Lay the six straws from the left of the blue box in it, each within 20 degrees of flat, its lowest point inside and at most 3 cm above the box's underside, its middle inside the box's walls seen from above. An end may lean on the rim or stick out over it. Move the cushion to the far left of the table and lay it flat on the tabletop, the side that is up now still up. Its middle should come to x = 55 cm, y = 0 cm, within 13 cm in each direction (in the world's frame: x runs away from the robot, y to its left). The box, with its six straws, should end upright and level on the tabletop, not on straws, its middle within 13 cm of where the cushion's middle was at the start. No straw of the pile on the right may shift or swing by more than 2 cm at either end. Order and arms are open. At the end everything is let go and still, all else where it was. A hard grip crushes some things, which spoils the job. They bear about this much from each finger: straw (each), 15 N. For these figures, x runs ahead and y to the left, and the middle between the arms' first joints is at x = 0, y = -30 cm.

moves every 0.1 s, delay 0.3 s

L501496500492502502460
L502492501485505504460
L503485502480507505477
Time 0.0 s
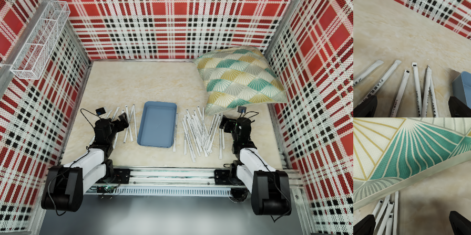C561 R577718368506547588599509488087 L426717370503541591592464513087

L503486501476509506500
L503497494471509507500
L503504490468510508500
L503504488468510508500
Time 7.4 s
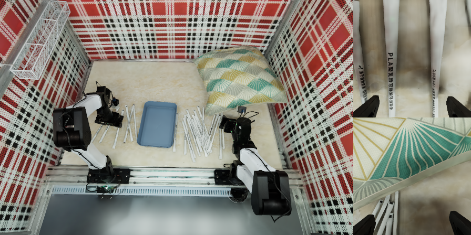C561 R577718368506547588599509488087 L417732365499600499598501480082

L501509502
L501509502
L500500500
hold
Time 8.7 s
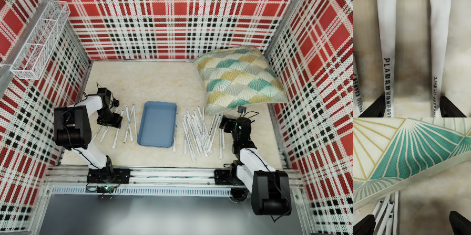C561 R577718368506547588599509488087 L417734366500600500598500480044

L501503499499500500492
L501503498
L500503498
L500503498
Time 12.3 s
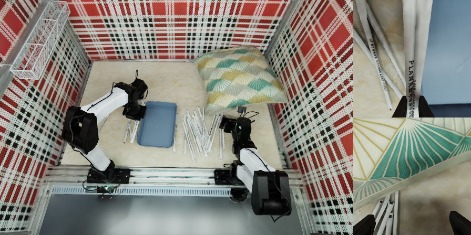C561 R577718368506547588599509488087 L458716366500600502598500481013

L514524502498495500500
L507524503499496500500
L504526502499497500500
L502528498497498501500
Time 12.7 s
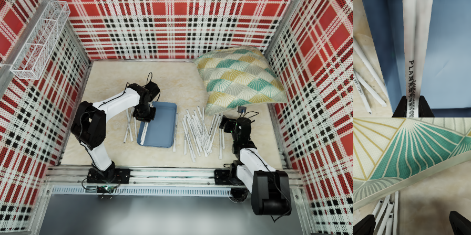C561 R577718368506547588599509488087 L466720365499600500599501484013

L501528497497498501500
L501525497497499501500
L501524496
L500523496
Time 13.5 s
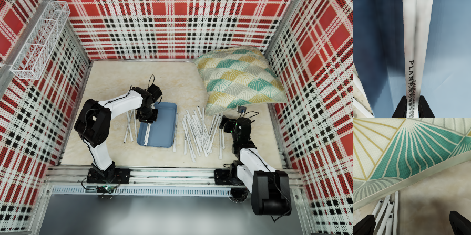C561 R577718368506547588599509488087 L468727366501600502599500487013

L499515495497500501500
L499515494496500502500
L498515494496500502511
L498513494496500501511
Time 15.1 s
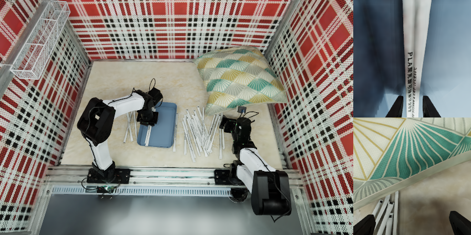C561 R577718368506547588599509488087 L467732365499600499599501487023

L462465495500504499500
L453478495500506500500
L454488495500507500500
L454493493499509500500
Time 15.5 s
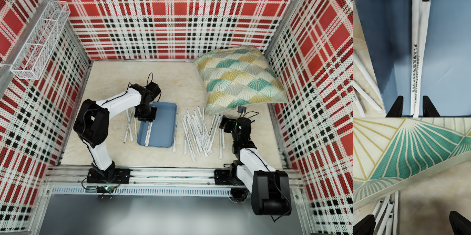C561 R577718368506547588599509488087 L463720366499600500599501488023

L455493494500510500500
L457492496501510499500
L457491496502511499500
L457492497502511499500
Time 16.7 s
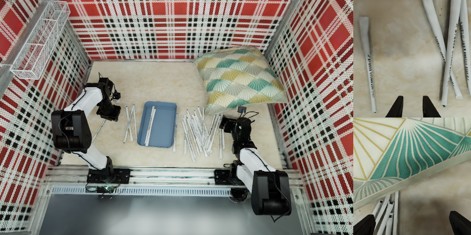C561 R577718368506547588599509488087 L419719367500600497597500477023

L479503499502509500500
L482506500502509500500
L482508500501507500500
L483509500501506500500
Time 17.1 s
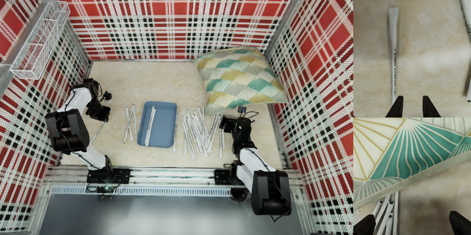C561 R577718368506547588599509488087 L409719366500600499596500471023

L487507501501506500500
L489506501501505500500
L490505501501505500500
L490505500501504500500
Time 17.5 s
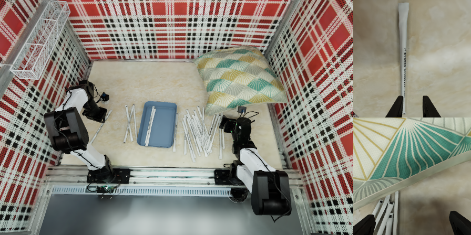C561 R577718368506547588599509488087 L404721366500600499595500468023

L490505499501504500500
L491504499501503500500
L494503500
L496501500
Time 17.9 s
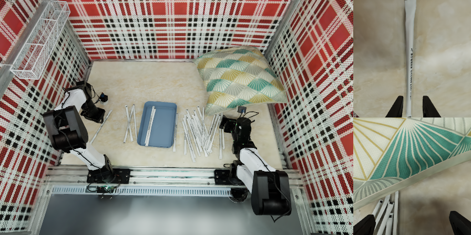C561 R577718368506547588599509488087 L401723366500600499594500466023

L498501499
L498500499
L498500499
L498500499
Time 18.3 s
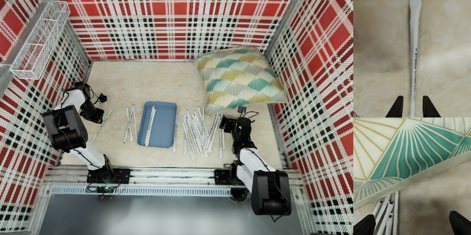C561 R577718368506547588599509488087 L400724367500600499594500465023

hold
hold
hold
hold
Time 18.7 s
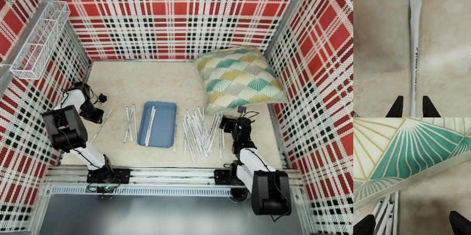C561 R577718368506547588599509488087 L400724366500600500593500464023

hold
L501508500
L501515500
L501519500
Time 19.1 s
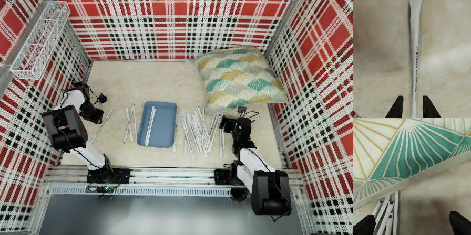C561 R577718368506547588599509488087 L399724366500600500593500463023

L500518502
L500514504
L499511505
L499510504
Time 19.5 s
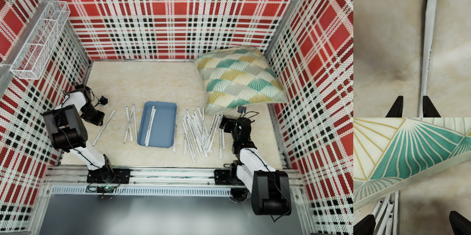C561 R577718368506547588599509488087 L400729365500600499593499463023

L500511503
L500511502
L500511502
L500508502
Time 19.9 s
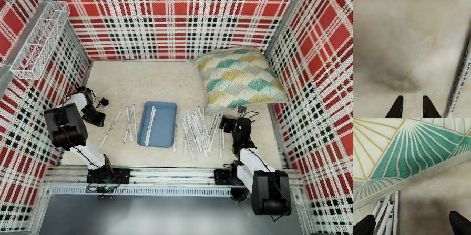C561 R577718368506547588599509488087 L400732366500600500593500463023

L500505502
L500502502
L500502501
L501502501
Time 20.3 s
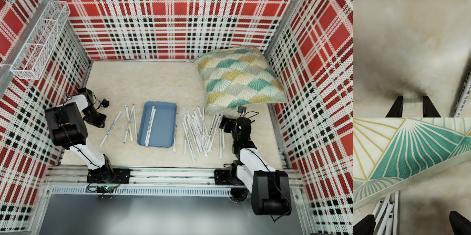C561 R577718368506547588599509488087 L400734366500600500593500463023

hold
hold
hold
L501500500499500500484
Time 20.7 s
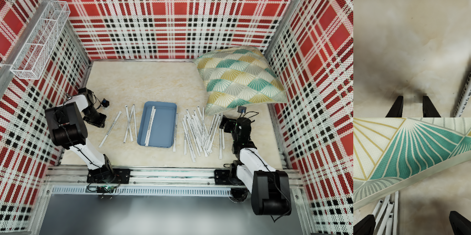C561 R577718368506547588599509488087 L400734366500600500593500463023

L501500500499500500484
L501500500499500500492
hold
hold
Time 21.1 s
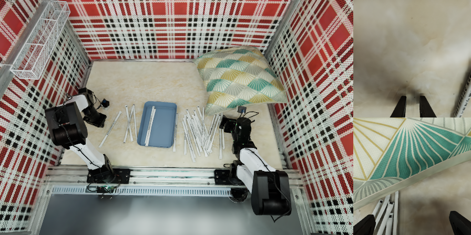C561 R577718368506547588599509488087 L400734366500600500593500463005

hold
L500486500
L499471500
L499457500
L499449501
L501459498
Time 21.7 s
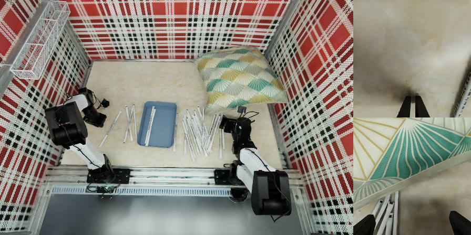C561 R577718368506547588599509488087 L400734366500600499593499463005

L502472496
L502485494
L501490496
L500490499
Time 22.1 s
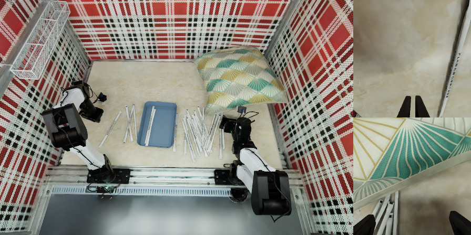C561 R577718368506547588599509488087 L399723367500600498593499463005

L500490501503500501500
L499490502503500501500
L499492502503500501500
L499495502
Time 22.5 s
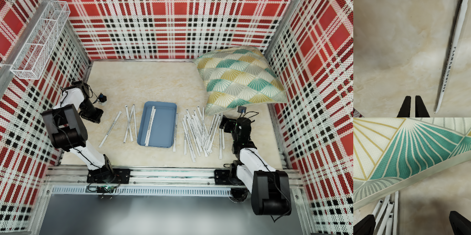C561 R577718368506547588599509488087 L400722366501600497593498463005

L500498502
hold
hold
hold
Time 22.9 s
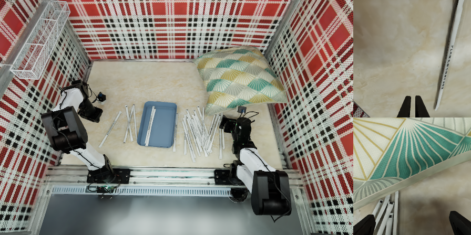C561 R577718368506547588599509488087 L400720366500600499593499463005

L511503498500500500519
L520506495500500500519
L526508493500500500511
L524510491
L515509493
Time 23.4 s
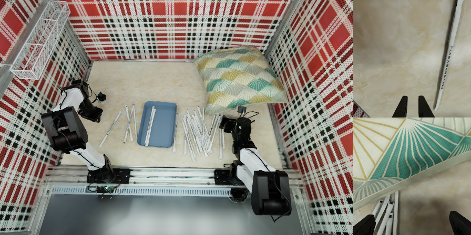C561 R577718368506547588599509488087 L402720366500600500593500462023

L511509495500497500500
L510508495
L511508495
L511508495
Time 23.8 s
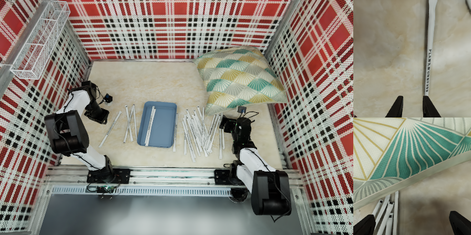C561 R577718368506547588599509488087 L408721364500600500592500462023

L510508495
L510508494
L509508494
L507507495
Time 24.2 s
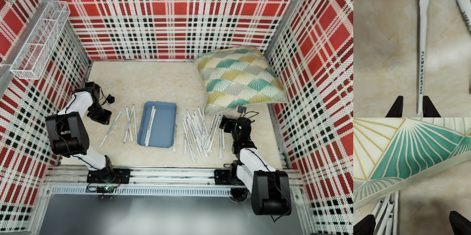C561 R577718368506547588599509488087 L411722364500600500592500462023

L504507496
L502506497
L501506496
L501506496
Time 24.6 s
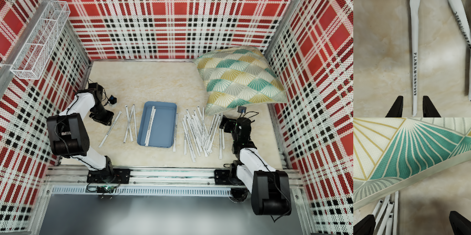C561 R577718368506547588599509488087 L413722363500600500593500462023

L501507496
L501505497
L501503499
hold
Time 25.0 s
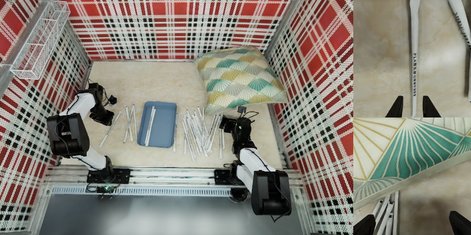C561 R577718368506547588599509488087 L414723362500600500593500463023

hold
hold
hold
L500509499
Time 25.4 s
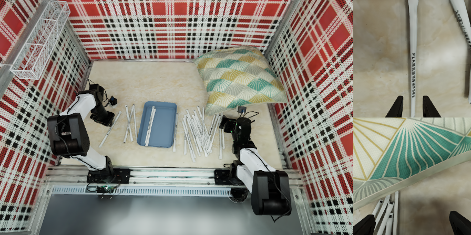C561 R577718368506547588599509488087 L414723362500600500593500463023

L500516499
L500520499
L500519502
L499517503
L499516503
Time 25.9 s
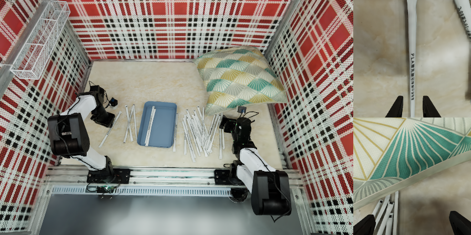C561 R577718368506547588599509488087 L414726361500600500593500463023

L499515502
L500514502
L500514501
L500514500
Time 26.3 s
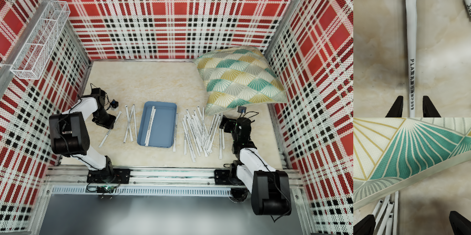C561 R577718368506547588599509488087 L414730362500600501593501463023

L499512500
L499509500
L499507500
L499506499
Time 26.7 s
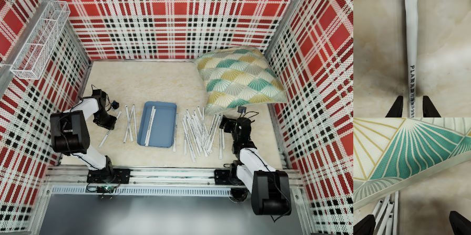C561 R577718368506547588599509488087 L414733362500600501593501463023

L500506498
L500505498
L500503498
hold
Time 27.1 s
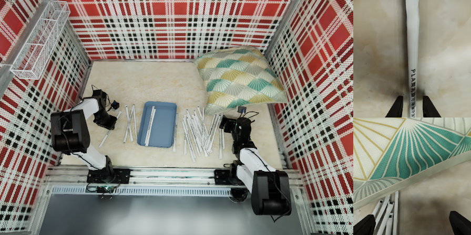C561 R577718368506547588599509488087 L414734362500600501593501463023

hold
hold
L500500499499499500484
L500500499499499500484
L500500499499499500492
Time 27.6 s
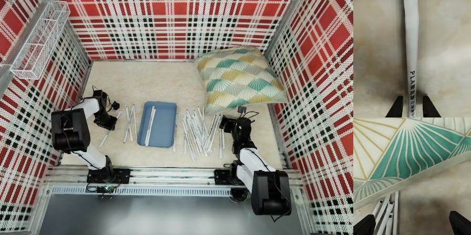C561 R577718368506547588599509488087 L414734362500600500593500463023

hold
hold
hold
L500485500
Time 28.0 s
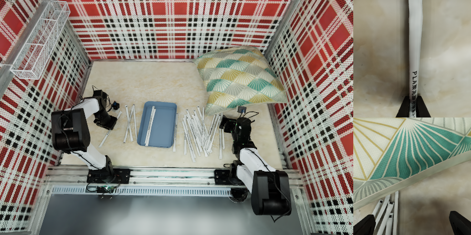C561 R577718368506547588599509488087 L414734362500600500593500464007

L500471500
L500457501
L499448502
L500459500
L501473496
L501487494
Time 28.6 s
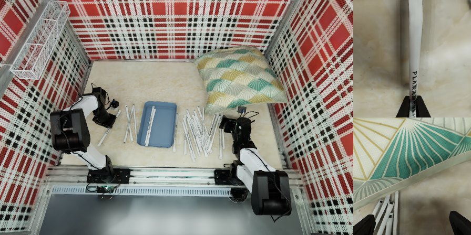C561 R577718368506547588599509488087 L414727363500600498593499464007

L500491497
L500491501
L500491502504500500500
L500491503504500500500
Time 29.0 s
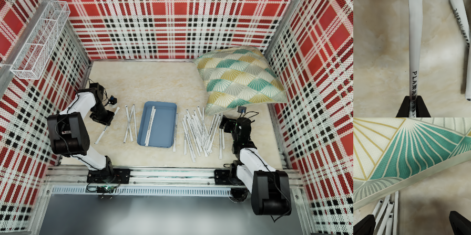C561 R577718368506547588599509488087 L414722362500600496593499464007

L499492503504500500500
L500496502
L500499502
L500500502
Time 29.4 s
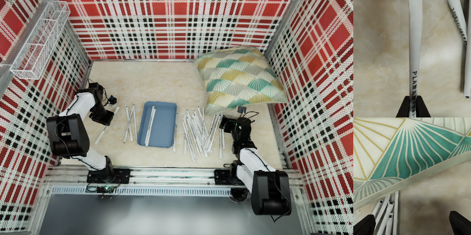C561 R577718368506547588599509488087 L414720362500600499593500464007

L500500502
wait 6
L515498503500499500500
L530497503500497500500
L540496503500495500500
L543497501499492500500
L541497500499489500500
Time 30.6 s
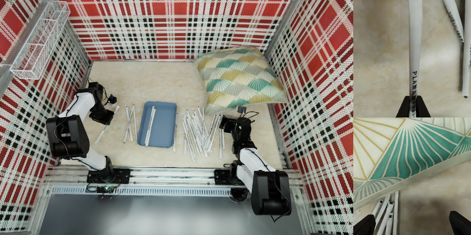C561 R577718368506547588599509488087 L418719363500600500593500463007

L540497500498488500500
L540500499497488500500
L540503498496488501500
L540506497495488501500
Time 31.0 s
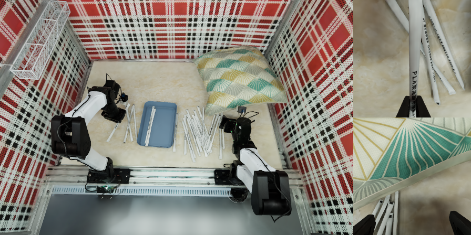C561 R577718368506547588599509488087 L433717364501600503594500465007

L540507497496487502500
L539506499496487502500
L538506499496487502500
L537506500497488502500
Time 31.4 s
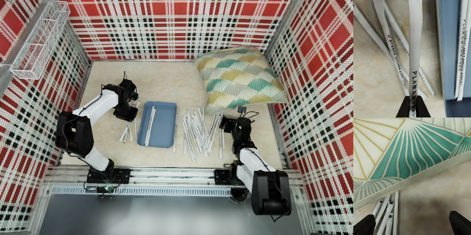C561 R577718368506547588599509488087 L447717365501600503595499470007

L538507499497488503500
L537507498496488503500
L533515499496489503500
L525522498496490503500
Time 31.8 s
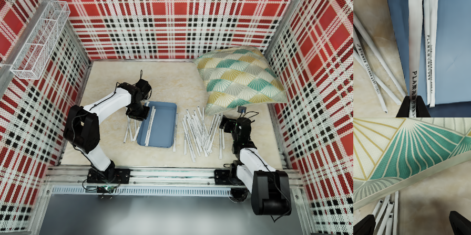C561 R577718368506547588599509488087 L462716365502600503597499477007

L515523497497491504500
L507525499498493503500
L503525501499495502500
L499526501499496502500
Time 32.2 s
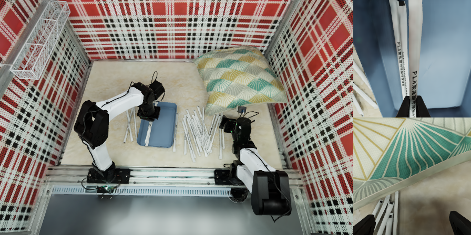C561 R577718368506547588599509488087 L473720365501600500599499483007

L497528497498497504500
L495527495497498504500
L495525496497498504500
L495523495497499504500
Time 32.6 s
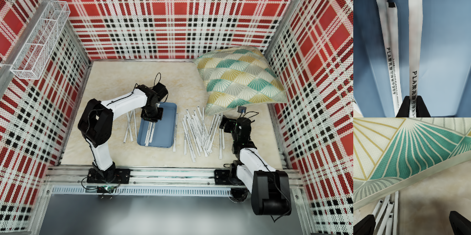C561 R577718368506547588599509488087 L475724366503600502599498486007

L494524495497499504500
L494524494497499504500
L493522493497499504500
L494519494497499504500
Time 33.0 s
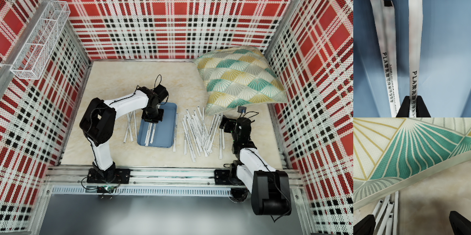C561 R577718368506547588599509488087 L475726366503600502599497486007

L494516494497499504500
L493515494497499504500
L493514493497499504500
L493514493497499504509
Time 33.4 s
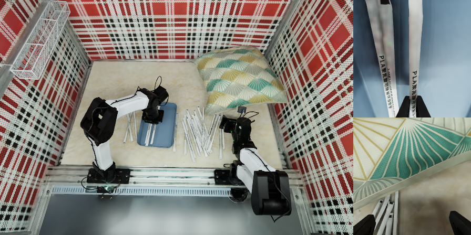C561 R577718368506547588599509488087 L475729366503600502599497486007

L493512493497499504509
L495507496498499503506
L497503499
hold
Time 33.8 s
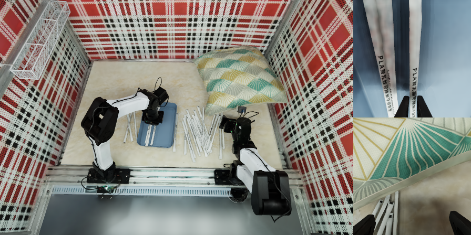C561 R577718368506547588599509488087 L474732365501600500599499487014

hold
hold
hold
hold
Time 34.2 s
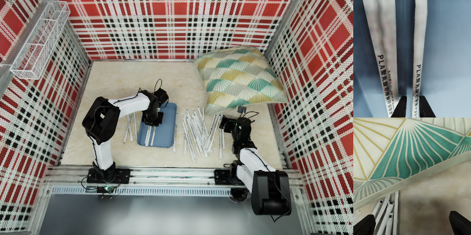C561 R577718368506547588599509488087 L474732365500600499599500487015

hold
L499479499
L498458499
L490449501500500500509
L481447504502500499509
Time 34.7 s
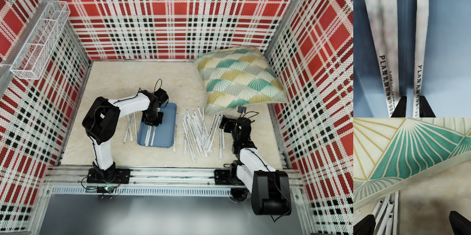C561 R577718368506547588599509488087 L473732365499600499599501487015

L466461501502500499505
L455475501
L454485502
L454491500500503500500
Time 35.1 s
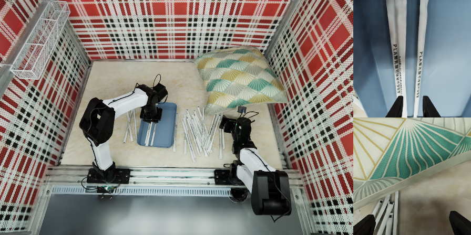C561 R577718368506547588599509488087 L470721365499600499599501489023

L457493501501504499500
L460493502502504498500
L472492502503505498500
L479493504504505498500
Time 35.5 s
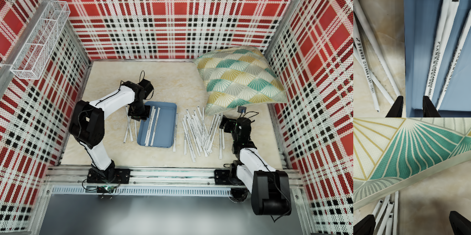C561 R577718368506547588599509488087 L455720367498600497600502492023

L483495505504505498500
L482496505504504498500
L483496506505503498500
L487494506505503498500
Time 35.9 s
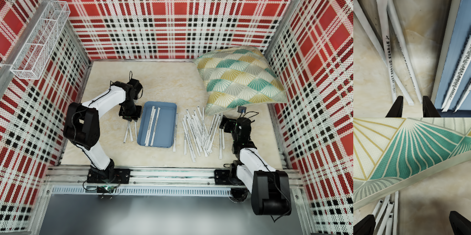C561 R577718368506547588599509488087 L446721366498600495600502490023

L490493506505503498500
L491493506505502498500
L491494505505502498500
L490494505505502498500
